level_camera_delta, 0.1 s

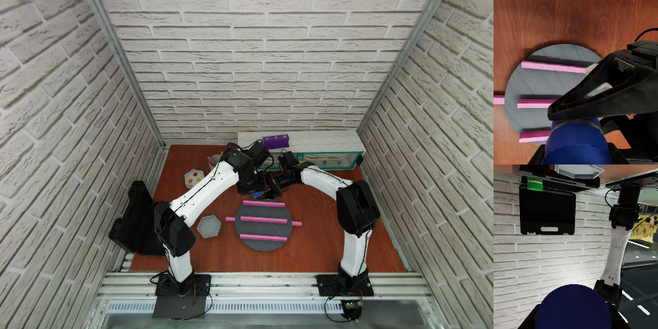R 41 693 415, -92 16 -36, 38 10 -92, 44. L 35 664 407, 26 95 19, 96 -28 7, 44. Camera 879, 0 78 63, 100 0 0

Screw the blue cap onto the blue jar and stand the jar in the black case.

R500500500500500500495 L502502505516556513488
